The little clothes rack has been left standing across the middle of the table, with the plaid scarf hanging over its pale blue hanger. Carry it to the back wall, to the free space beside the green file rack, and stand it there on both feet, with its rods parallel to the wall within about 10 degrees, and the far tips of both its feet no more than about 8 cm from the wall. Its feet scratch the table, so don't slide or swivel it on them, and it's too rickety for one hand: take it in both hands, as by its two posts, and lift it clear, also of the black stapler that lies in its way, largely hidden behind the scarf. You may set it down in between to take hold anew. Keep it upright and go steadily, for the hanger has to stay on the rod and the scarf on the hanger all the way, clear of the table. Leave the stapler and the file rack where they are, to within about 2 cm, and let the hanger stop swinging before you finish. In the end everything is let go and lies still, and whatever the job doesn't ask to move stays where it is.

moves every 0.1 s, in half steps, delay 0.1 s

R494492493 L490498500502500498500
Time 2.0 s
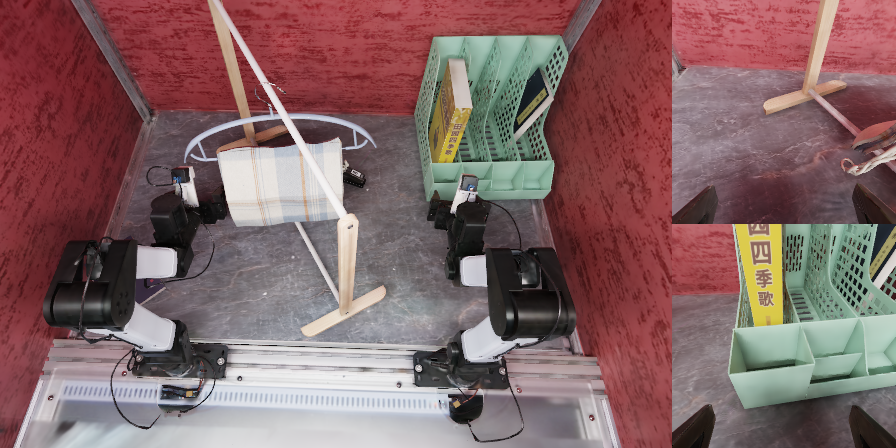C561 R576709388514534593599497486091 L421708392507532595600493495092

R489484484 L480498500
R475468466498498500500 L457494501504500491500
R462450453496496501500 L443490499505502487500
R467454456 L451488498507504486500
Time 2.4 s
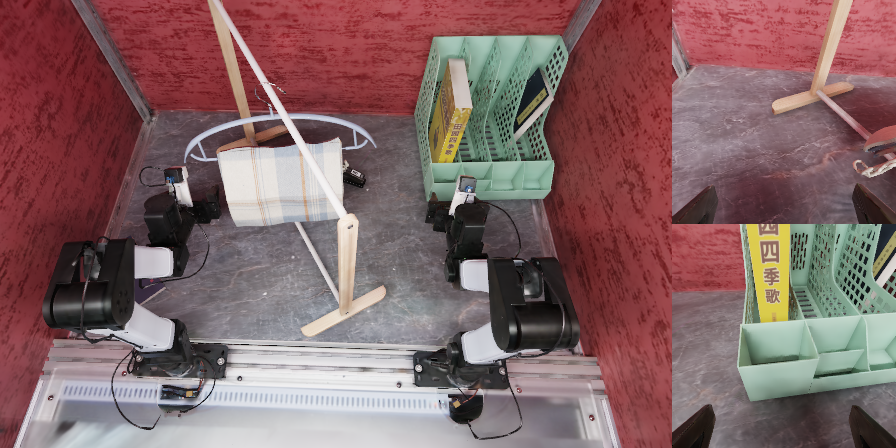C561 R572704384511534593599497489091 L413708392505531595600490498092

R463470450490498502500 L457482499511508485500
R458492445482498500500 L459476500515512485500
R449492439479494498500 L451470500517514482500
R466492452484498499500 L462470502516514487500
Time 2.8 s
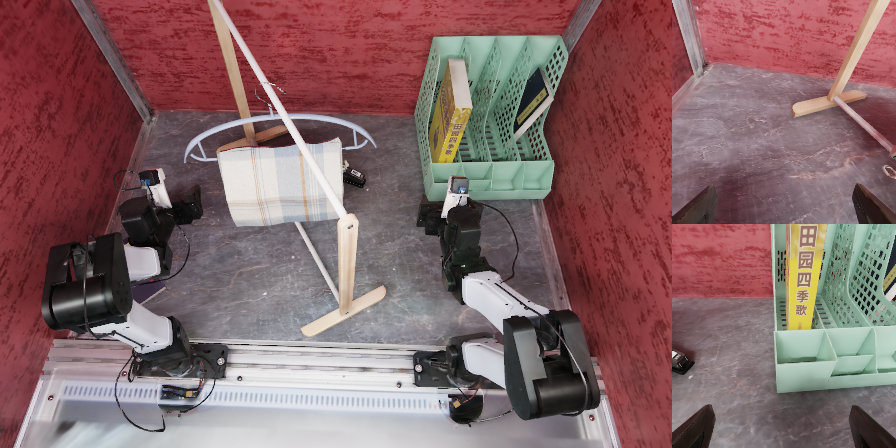C561 R562697376505536593600497496091 L402708391506529596598482499092

R470486455485498497500 L473458510520520488500
R466478454485496495500 L475448517524524489500
R451462449487492495500 L466440523526528489500
R463458461493494497500 L471446518523522491500
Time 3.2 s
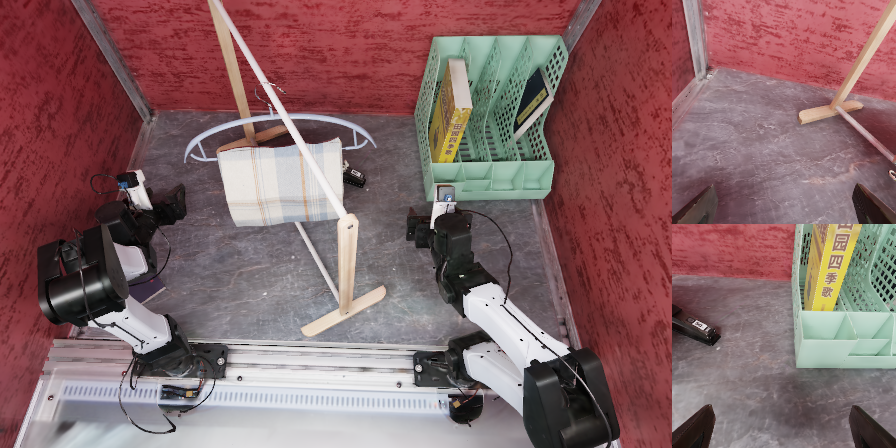C561 R554695368499543590600495504091 L395705391513522597597475493092

R471462457493496495500 L493448528522528496500
R473468448490494492500 L509452535520532496500
R463458438490490492500 L509452545520534496500
R476456452495492495500 L507460535518526498500
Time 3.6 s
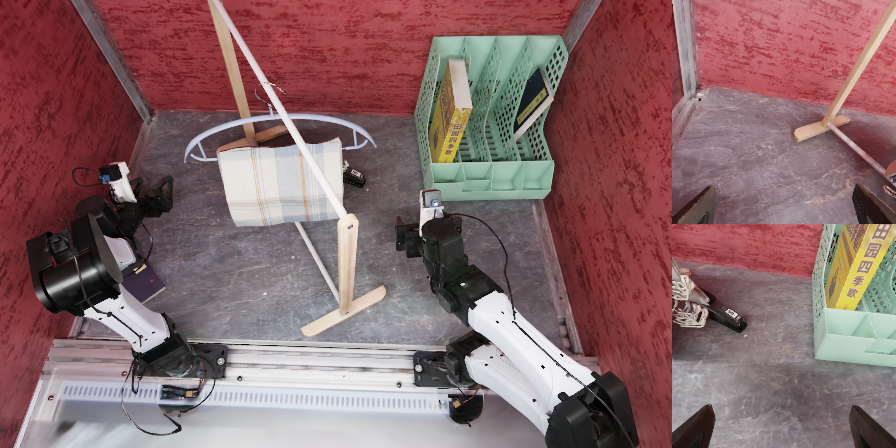C561 R546691361492547588599492513091 L392700396524514596594472480092

R484456450494494493500 L514462540516526499500
R486460444494492489500 L524464548516526501500
R478452433494486489500 L529460561516530501500
R487454447496490493500 L528468549515524501500
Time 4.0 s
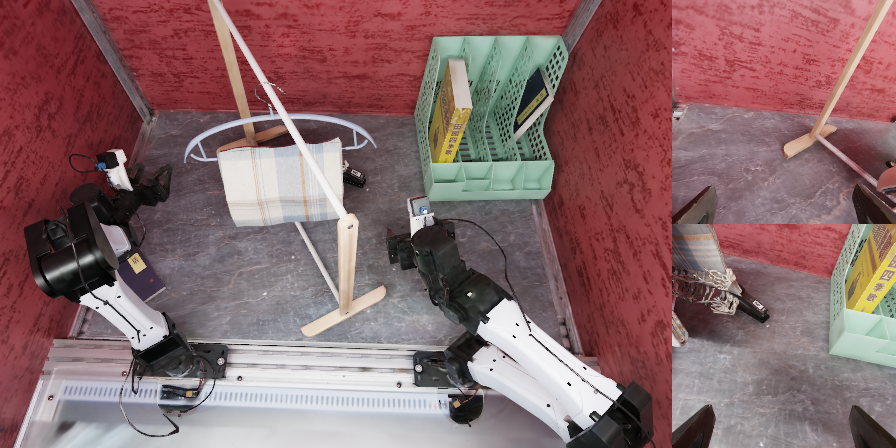C561 R539685352484550585596488524091 L393696404534508594591472469092

R497454447498492490500 L538472547515524501500
R500456441498488488500 L543474550515524501500
R494444430500482488500 L549472561515526501500
R504452448500488490500 L538474547513520502500
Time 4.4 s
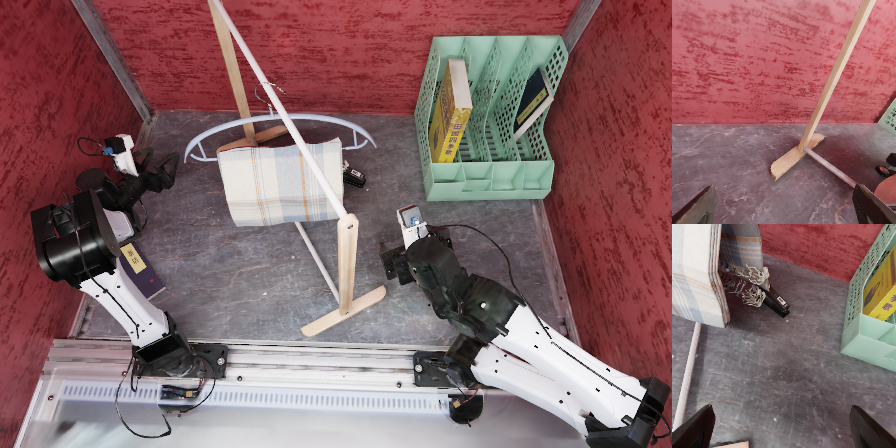C561 R534678340474552581591484539091 L400693413546503589586474457092

R510448451504490491500 L542474547513520502500
R514448446504486489500 L547476550513522502500
R508442439506480489500 L555476560515522501500
R508432441509478494500 L563478561515524501500
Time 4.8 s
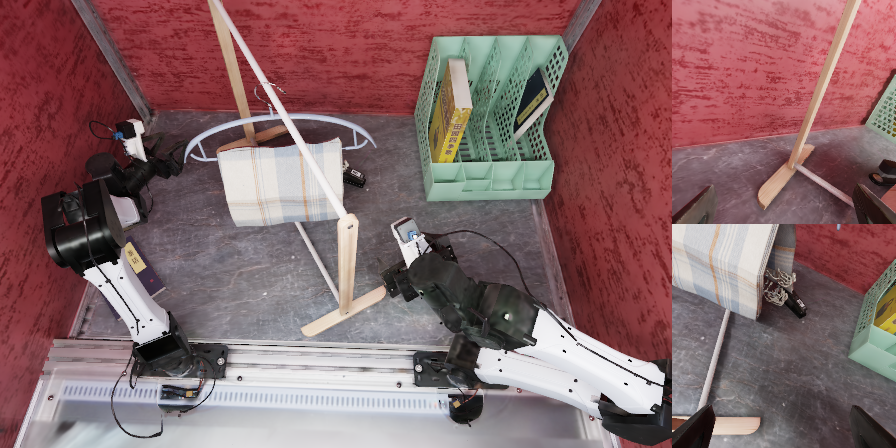C561 R532671332466553578584480550091 L405690420553499585582477448092

R512432449512480498500 L567476560515524501500
R514438456512482498500 L560476555515522501500
R504438460511484506500 L562476555515522501500
R493438465511484512500 L564478554516522501500
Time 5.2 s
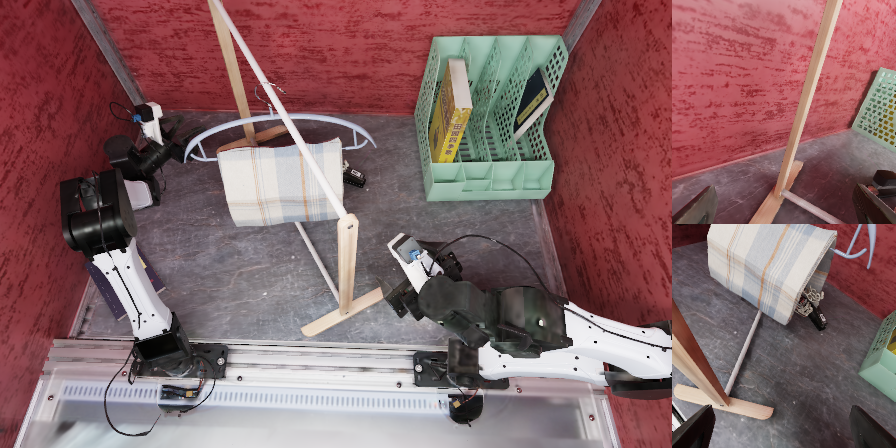C561 R529662322453550572574477564091 L415688430562494578576481438092

R488442470509486516500 L563480550516520501500
R480452480506494521500 L561480547516520501500
R475460487503500524500 L551480541516518501500
R472464491501502526500 L542480536516516501500
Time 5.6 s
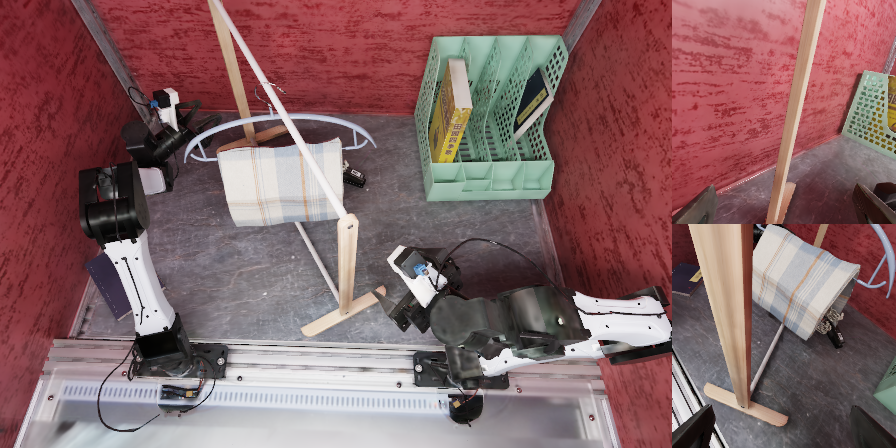C561 R525657316441545567567480572091 L425685438570489571570486430092

R470464494499504527500 L535484530515514501500
R477468497499504525500 L527490523511512502500
R479476498499506523500 L520490520511512502500
R480482500499506523500 L516492517511510502500
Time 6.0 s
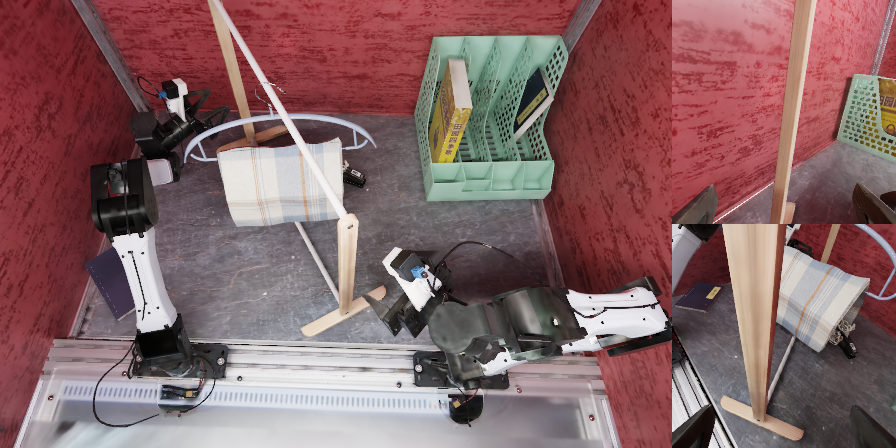C561 R521654314436540566567487573091 L429682442574485566565491425092

R480488502498506521500 L514492518511510502500
R482490504498506521500 L513496516509510502500
R484486503498506519500 L515496515509510502500
R486484503498506519500 L511496512509508502500
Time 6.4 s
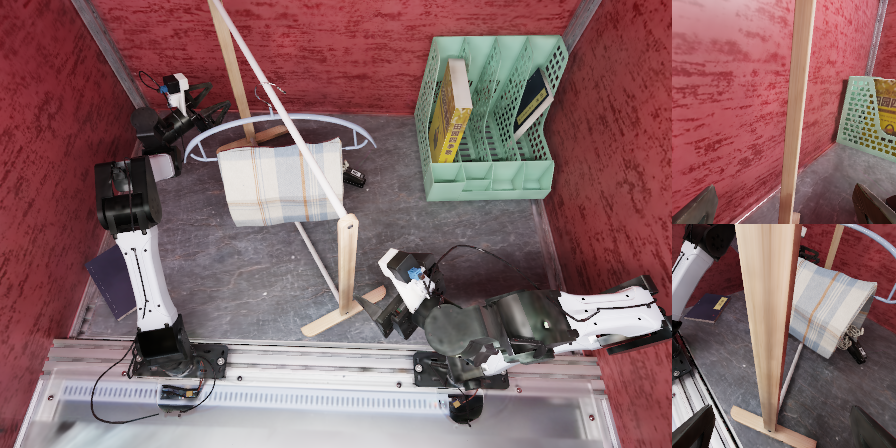C561 R518654313434537565568492573091 L429681445576483563563495422092

R486484503496506519500 L509496513509508502500
R491488504497506517500 L508500509506506501500
R496490503498506513500 L507502505504506501500
R499490504500506508500 L506506501
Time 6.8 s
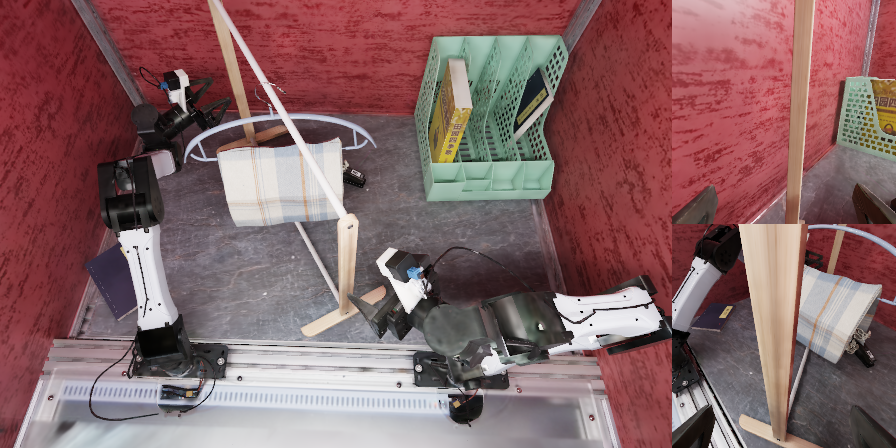C561 R516654313432534565569497573091 L430680447577482561561498421092

R503490505500506508500 L506506501
R503490505501506506500 L505504503
R503492505501506506500 L505504503
R503492505501504506500 L505506503
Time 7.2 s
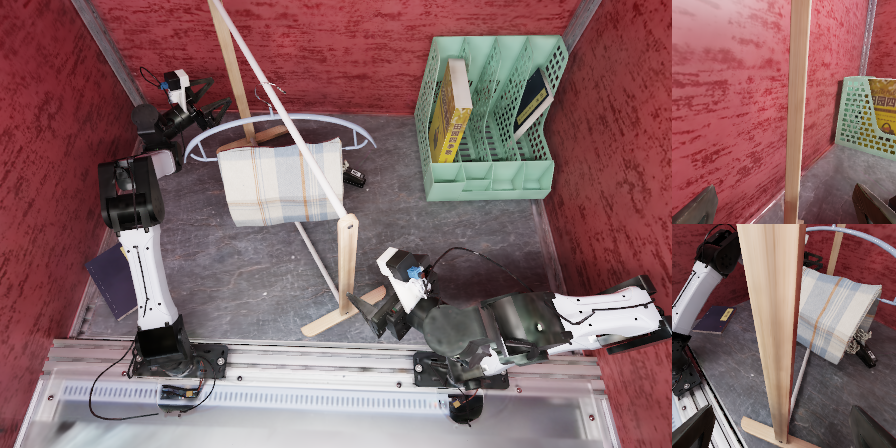C561 R516653313433533566570498572091 L430680447578482560560499420092

R503496504 L504504501
hold
hold
hold
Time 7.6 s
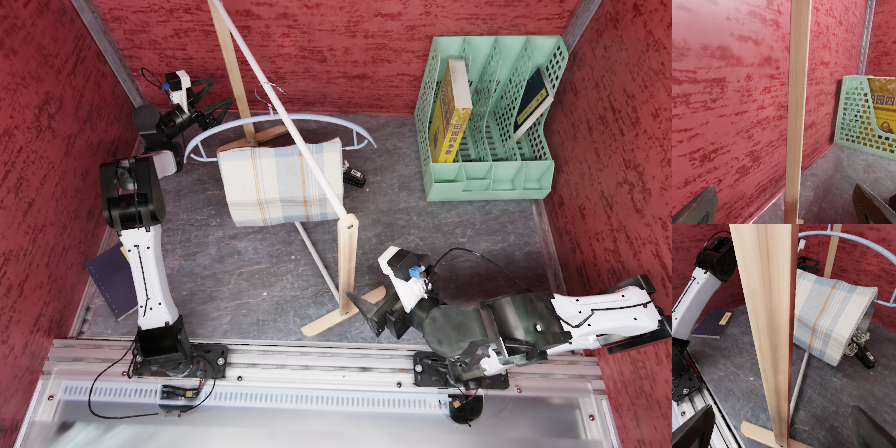C561 R516653314433532567570499571091 L430680447579481559560499420092

hold
hold
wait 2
R494504501502504502500 L504500501
R488506502505506503500 L509498504500502498500
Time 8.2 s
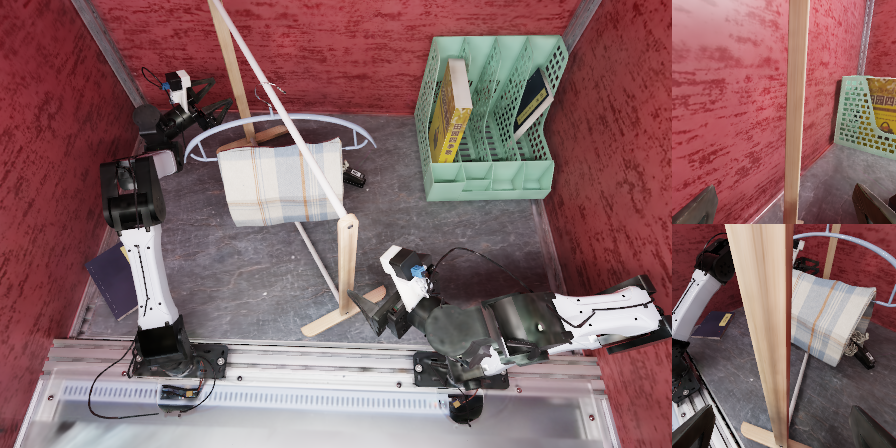C561 R516653314433531567571499571091 L431680447579481559560499420092

R478510511512514508500 L520496510502506498500
R467512517517522513500 L531494514501510496500
R460510524522528516500 L538496517499514496500
R457500529524530520500 L542498516499516494500
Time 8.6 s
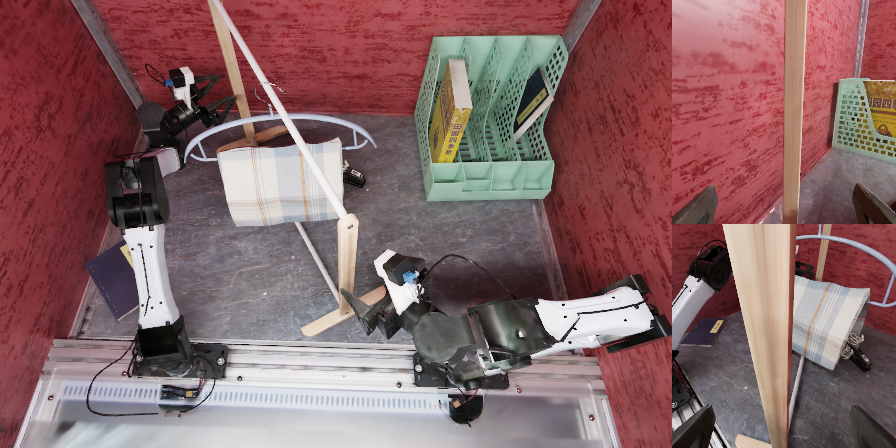C561 R512657316438525575576497564091 L435679449581479555556500417092

R464486536525530523500 L538496517499516494500
R471476539526530525500 L536498515497514495500
R481470537521528524500 L527498513495512497500
R486468529519522523500 L522498510495510497500
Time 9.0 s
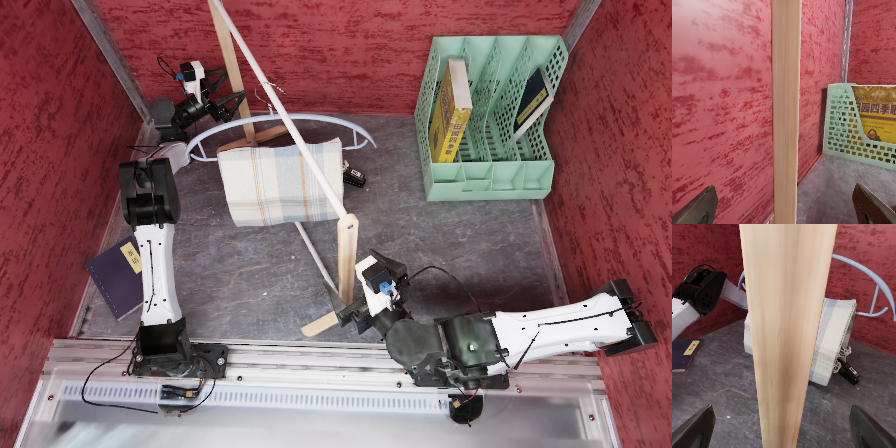C561 R507660320448511585585495552091 L441677452585476548549501413092

R490468522514516520495 L514500509495508497495
R495474515509510514495 L508506509493504497495
R498478509506506509489 L504512507491502498489
R499484506503504505489 L501512504491502498489
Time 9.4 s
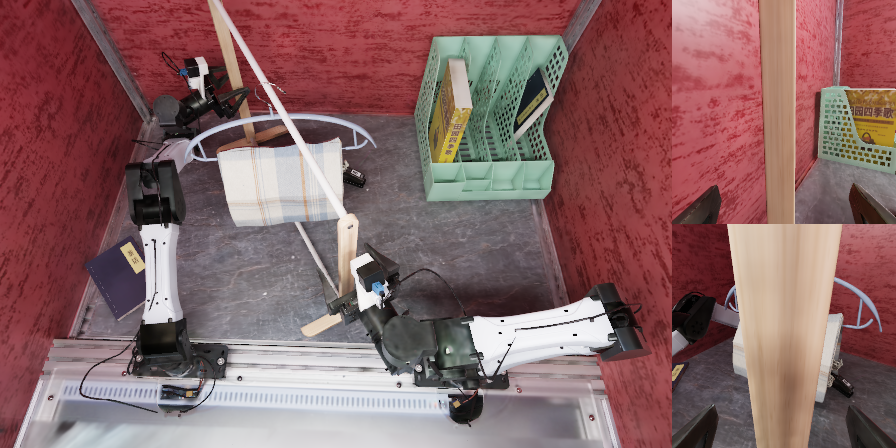C561 R505657323454502589589499546083 L443676452586475545547501412083

R497494505502502500489 L501510504492500500489
R496500503502500498489 L499510504494500499489
R494502501503500495489 L499510504494500499489
R494502501502498498489 L499510504494500499489
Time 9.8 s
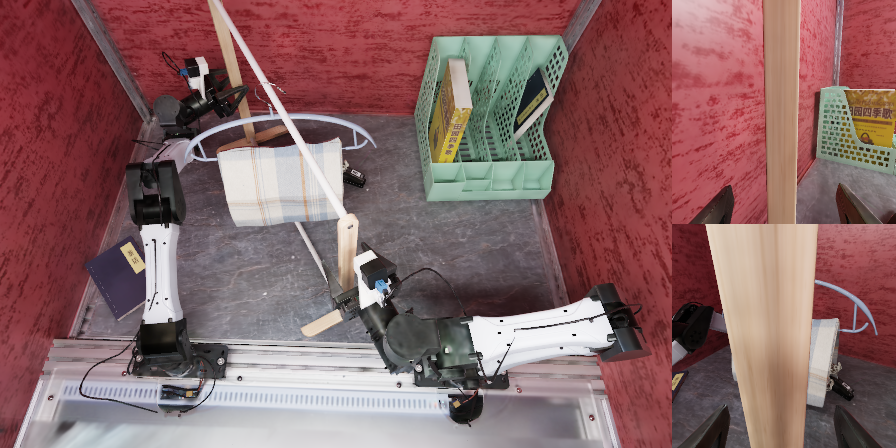C561 R505656323455501589589500545066 L443676452586475545546500411066

R496502501502498498489 L501508504496500499489
R498502500500498498489 L500508502496500499489
R498502498500498498489 L500506502498500500489
R498502498500498500489 L500504502498500500489
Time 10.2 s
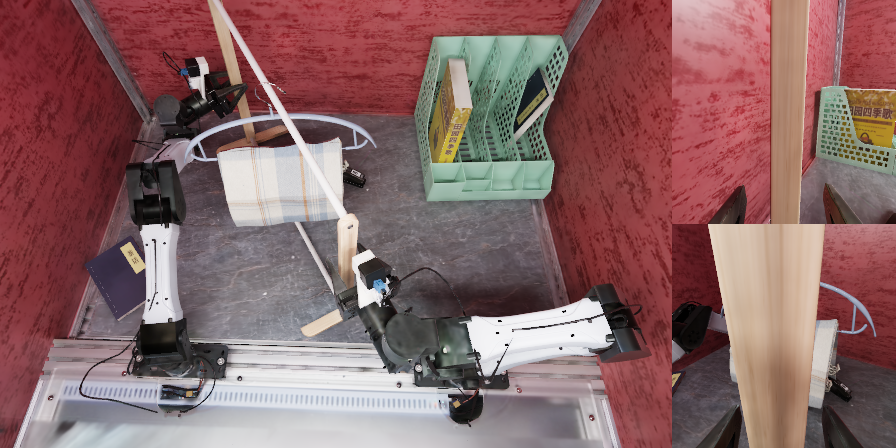C561 R505656324456501590590499544050 L443677453586476545546499411049

R498502498500498500489 L500504500500500500489
R498502498500498500489 L500502500500500500489
R500500498500498500489 L500502500500500500489
R500500498500500500489 L500500500502500500489
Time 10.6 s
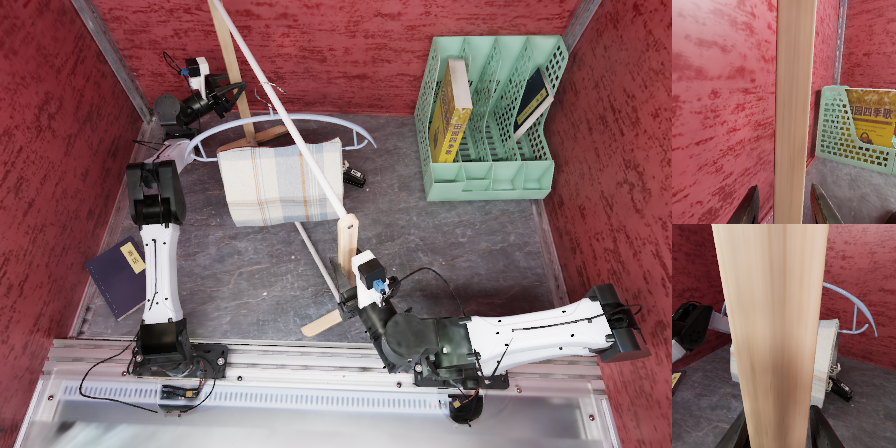C561 R505657324455501589589498545034 L443677453586476546546498411032

R500500500500500500489 L500498500502500500489
R500500500500500500489 L500498498502500500489
R502500500500500500489 L500494498502500500489
R502500500500502500495 L500492498502500502490
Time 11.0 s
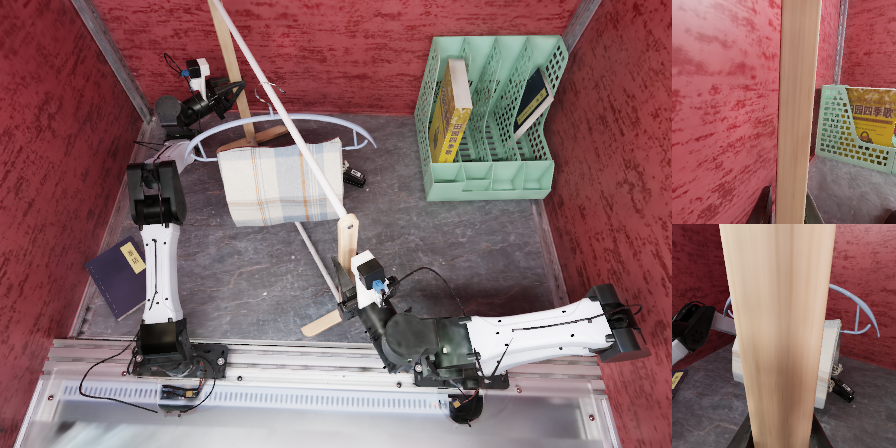C561 R505657324454501589589498546027 L443679453586477545546497411015

R502500500500502500495 L500492498502500500492
R502500502500502500495 L498492500502498500494
R502500502500502500505 L498492500500500498495
L498492500498500498495
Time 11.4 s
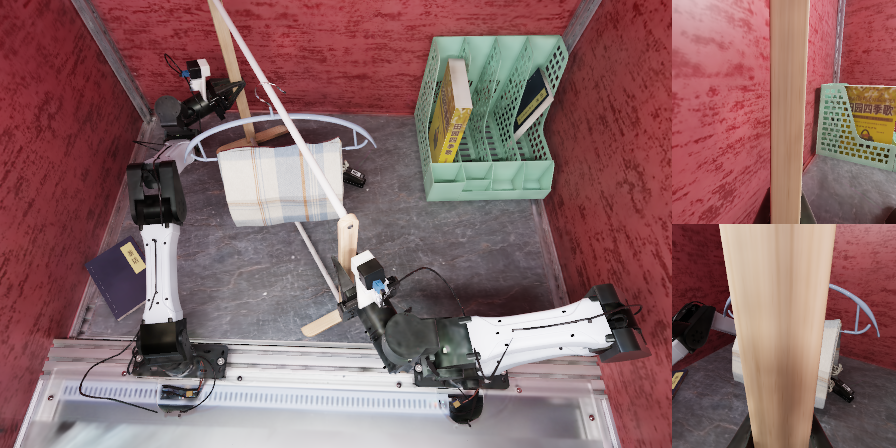C561 R505657324454501589589498546027 L443679453586477545546500411013

R502496500 L498488500498500498505
R502492502 L500486500
R502484502 L498476500
R502474502 L498466500
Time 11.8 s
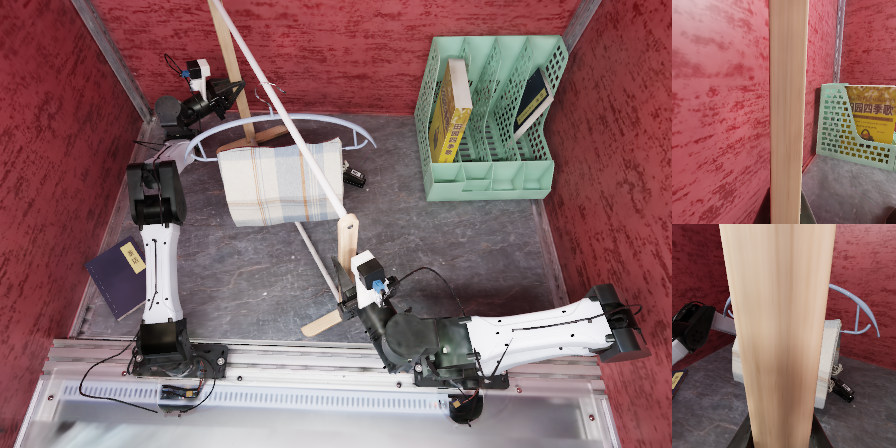C561 R505657324454501589589498546027 L443679453586477545546500411013

R502458502 L500452500
R502444502 L500436500
R502434502 L498426500
R502430500 L496414501
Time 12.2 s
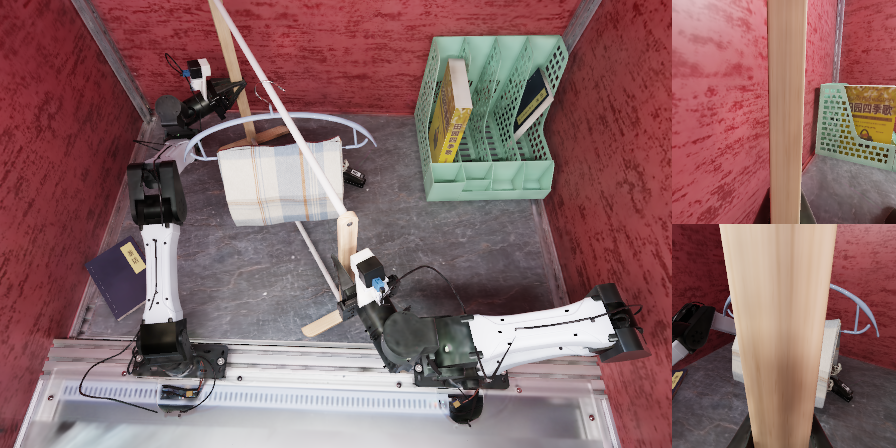C561 R505653324455503589589497545027 L445678453587477544545499411012

R500436500 L492412500
R502444500 L491410498
R502454500 L489412496
R502460500 L487412497504496497500
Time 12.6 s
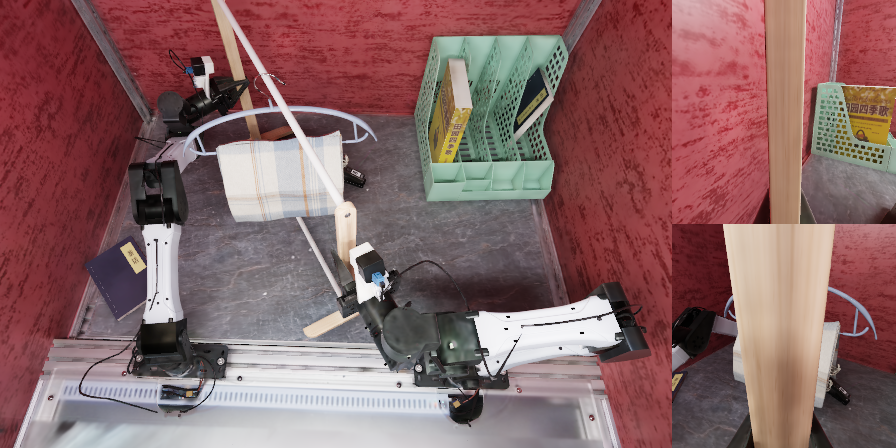C561 R505650324455503589589497545027 L446678453587479543544497410012

R502462502 L487414497504496497500
R502462502 L487414497505496497500
R502462500 L487414497505496495500
R502462500 L485414497505494495500
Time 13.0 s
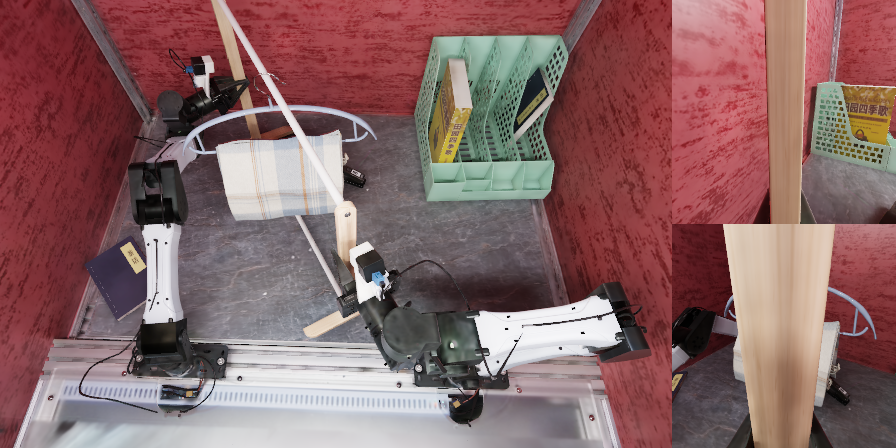C561 R505650324455503589589497545027 L446677453588479543544497410012

R502468500 L487420497505494495500
R502478502 L487432497503496495500
R502490500 L491452498503496495500
L496472499
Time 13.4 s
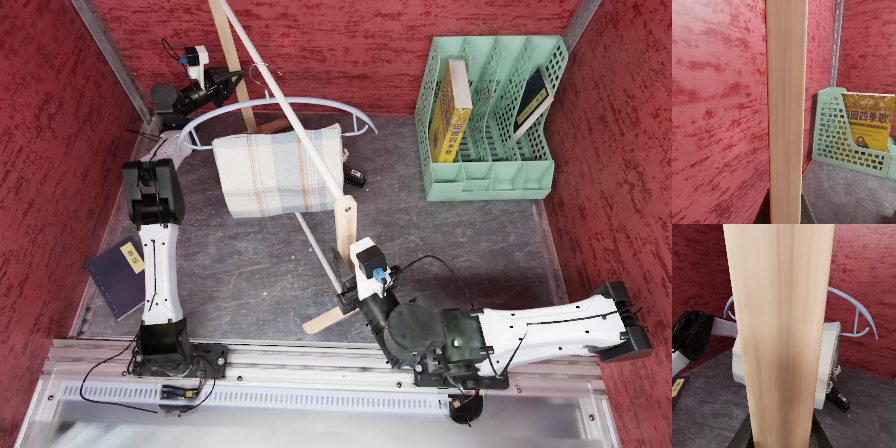C561 R505645323454501589589496546027 L444669453587478544545499411012

R502504502 L500484500
R502504502 L502488500
R502504502 L500488500
R502504502 L500490500
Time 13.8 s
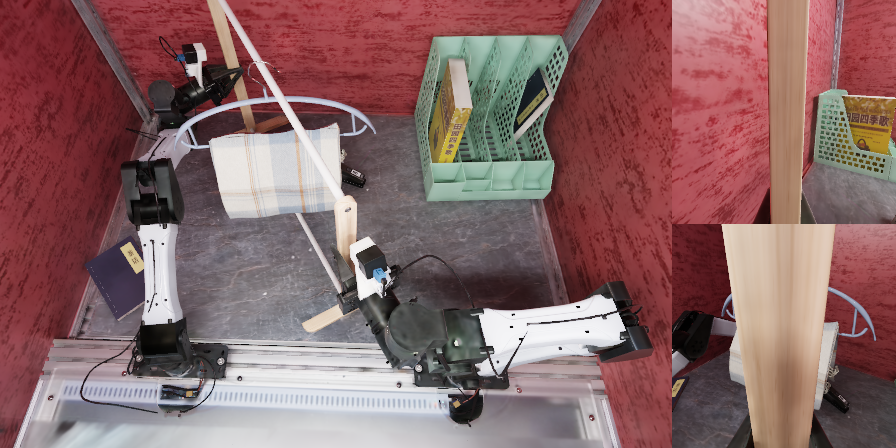C561 R505645323454501589589496546027 L444668453587477544545499411013

R502504502 L500492500
R502504502 L502492500
R502504500 L500494500
R502504502 L498496500
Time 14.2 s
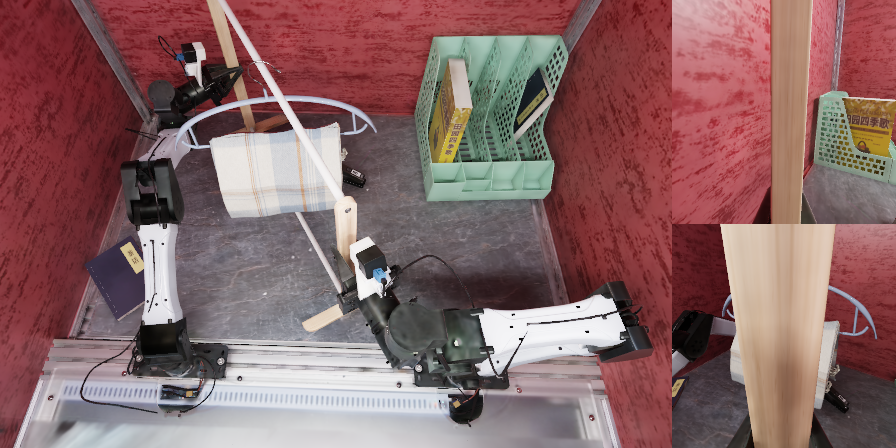C561 R505645323454501589589496546027 L444668453586477545546498411013

R502504502
R502504502
hold
hold
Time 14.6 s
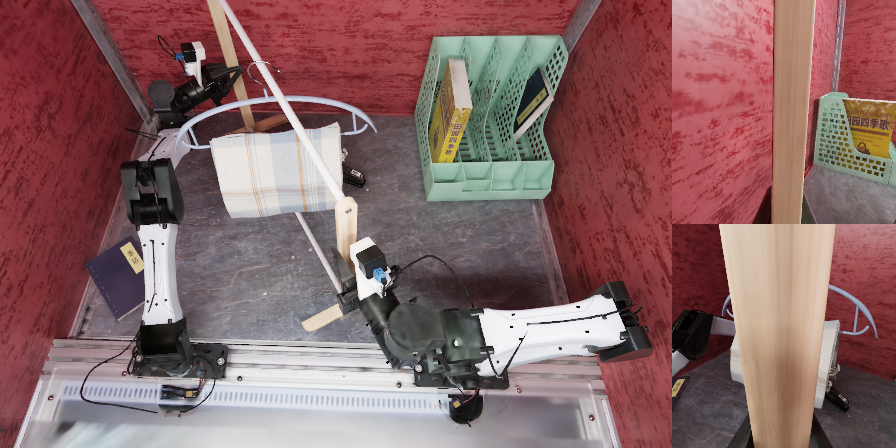C561 R505645323454501589589497546027 L444667453586477545546498411013

hold
hold
hold
hold
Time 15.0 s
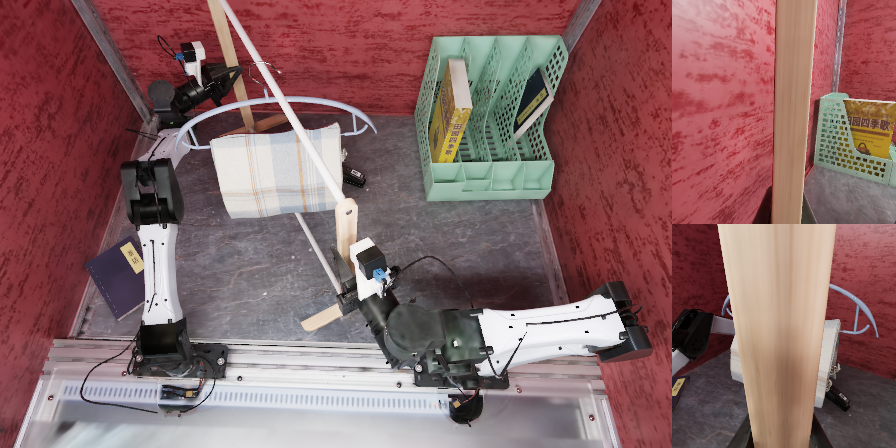C561 R504646323454502589589497546027 L444667453586476545546498411013

R502496500
R502496502
R502496502
R502496502
R502496500
R505496503 L498500500
R506496507500498502500 L496500501500498502500
R511496516500494502500 L488500502500494502500
R517496523500492502500 L480500504500492502500
R521496532500488500500 L470502504500488502500
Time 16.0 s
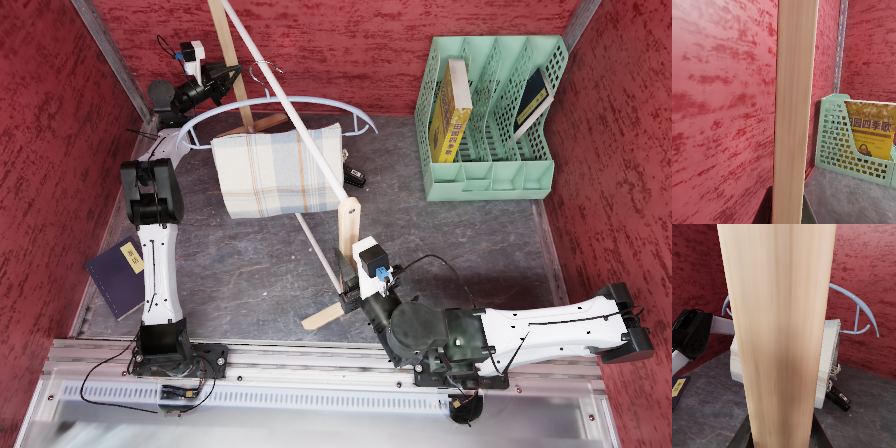C561 R506646325453501588588498547027 L443666454585476547548497412014

R522498538500484498500 L464508503501486504500
R523502544500482498500 L458512502501484504500
R524506548499480496500 L455514501501484506500
R522510549499476496500 L455512501503484505500
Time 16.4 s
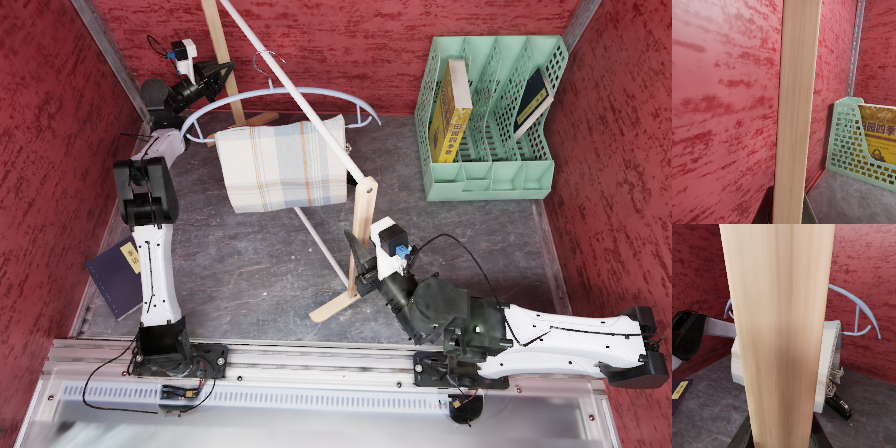C561 R512644333448500585585500552027 L437666455580476555555495417014

R518512547499474494500 L455512499504484507500
R513514544499472494500 L454510497504484507500
R508516541496472493500 L456512493504484507500
R506518542496470493500 L456510493504484509500
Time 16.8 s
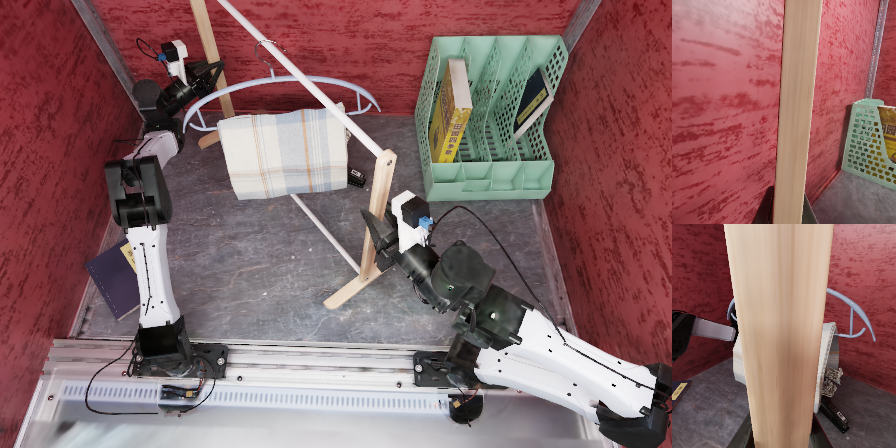C561 R519643343440499580580501560027 L430666456573476564564495424014

R507518544496470493500 L456512493504484509500
R510516547497468495500 L453514491504482509500
R507516554496466493500 L447518490502482508500
R508514562496464493500 L443518489502478508500
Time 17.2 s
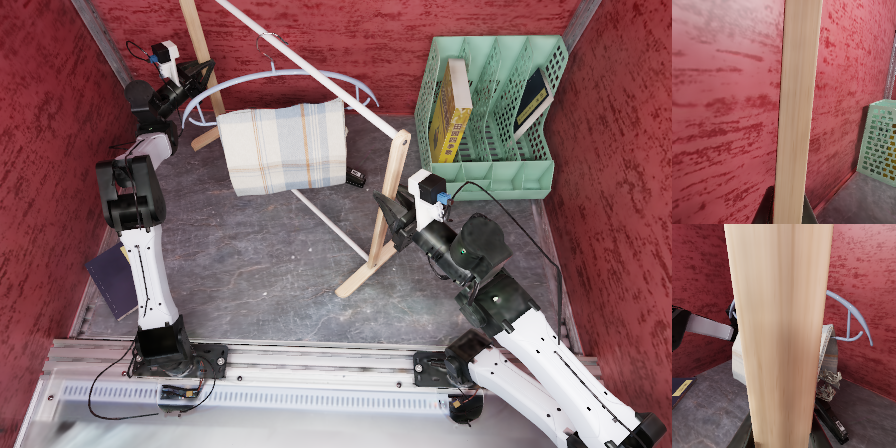C561 R524644353432498573573502568027 L423666455567477571572495431014

R512510567496462493500 L443514489504478507500
R503508546498470492500 L459510490504484507500
R505506546499470494500 L463504487504484509500
R509512553496468493500 L464504483504482509500
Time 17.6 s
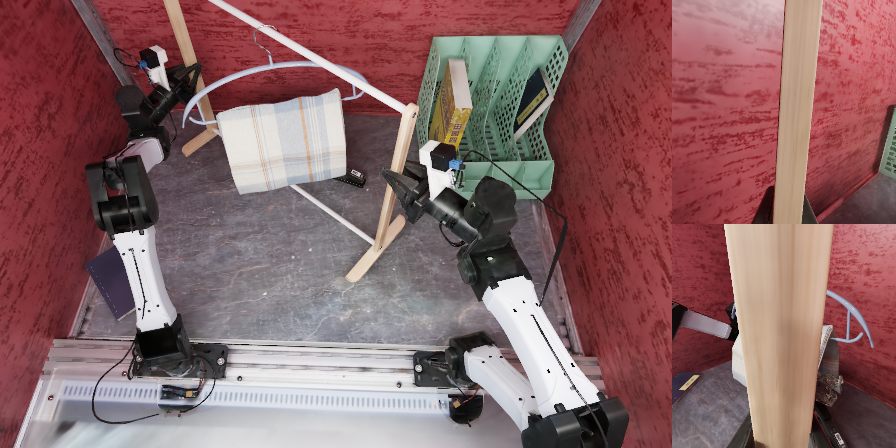C561 R526645363426499567567503574027 L417667455559478577578494438014

R509508553498468492500 L466504484504482509500
R508506558501466494500 L462504485504480509500
R509514564500466492500 L466506482506482509500
R505512544500472492500 L476506484506486509500
